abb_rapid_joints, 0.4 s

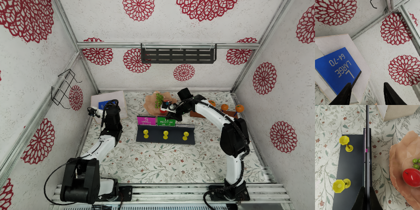R joints 27 119 102 -50 -36 -50, 388 7 150, 4 67 -74, 100 -6 0, 6. L joints -5 77 39 25 -31 -62, 409 356 234, 88 45 -18, 39 -44 81, 49. Camera -115 75 894, 63 -1 -78, 0 -100 0
T_ROB_R: MoveAbsJ [26.7,119.2,102.2,-49.6,-36.2,-50.3], vmax, fine, tool0;
T_ROB_R: g_MoveTo 5.8;
T_ROB_L: MoveAbsJ [-5.2,77.4,39.4,25.0,-31.3,-61.9], vmax, fine, tool0;
T_ROB_L: g_MoveTo 48.8;

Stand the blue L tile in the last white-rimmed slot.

T_ROB_R: g_MoveTo 0.0;
T_ROB_L: MoveAbsJ [-9.6,87.2,28.5,56.1,-41.2,-77.4], vmax, fine, tool0;
T_ROB_L: g_MoveTo 44.1;
